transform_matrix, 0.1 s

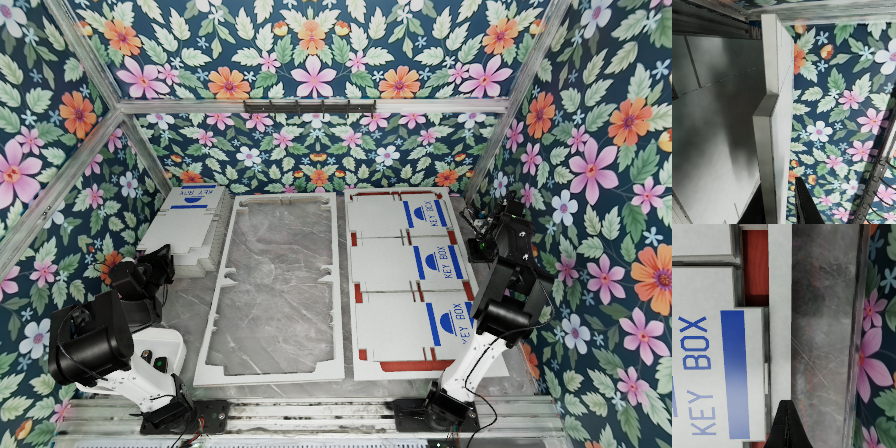R 401 -485 100, 29 0 -96, 1 -100 0, 0. L 410 434 137, 97 2 -23, 23 -1 97, 20. Camera -107 -62 916, 62 0 -79, -1 -100 0
right matrix: 0.958 0.007 0.286 0.401 0.007 -1.000 0.002 -0.485 0.286 0.000 -0.958 0.100; gripper: 0.000
left matrix: -0.013 0.231 0.973 0.410 1.000 -0.014 0.017 0.434 0.018 0.973 -0.230 0.137; gripper: 0.020

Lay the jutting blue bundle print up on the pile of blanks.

right matrix: 0.958 0.008 0.287 0.401 0.007 -1.000 0.002 -0.485 0.287 0.000 -0.958 0.100
left matrix: -0.030 0.452 0.892 0.398 0.999 0.023 0.022 0.431 -0.011 0.892 -0.452 0.102; gripper: 0.021
